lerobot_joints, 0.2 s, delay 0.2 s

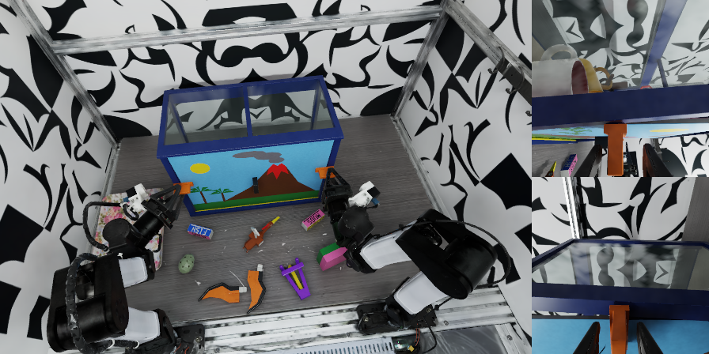R joints 34 91 17 80 33 85, 352 -181 200, 100 0 8, 8 -3 -100, 32. L joints 12 86 17 75 52 -91, 345 244 203, 77 -64 5, -7 -1 100, 31. Camera -93 30 889, 56 -4 -83, -10 -99 -3
{"right_j1.pos": 33.7, "right_j2.pos": 90.8, "right_j3.pos": 16.5, "right_j4.pos": 79.7, "right_j5.pos": 33.2, "right_j6.pos": 85.2, "right_grip.pos": 33, "left_j1.pos": 12.1, "left_j2.pos": 86.0, "left_j3.pos": 16.9, "left_j4.pos": 75.3, "left_j5.pos": 52.1, "left_j6.pos": -91.4, "left_grip.pos": 33}

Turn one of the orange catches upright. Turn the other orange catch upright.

{"right_j1.pos": 33.2, "right_j2.pos": 90.4, "right_j3.pos": 16.6, "right_j4.pos": 77.7, "right_j5.pos": 32.0, "right_j6.pos": 84.9, "right_grip.pos": 0, "left_j1.pos": 11.5, "left_j2.pos": 87.5, "left_j3.pos": 16.9, "left_j4.pos": 75.7, "left_j5.pos": 50.6, "left_j6.pos": -90.4, "left_grip.pos": 0}
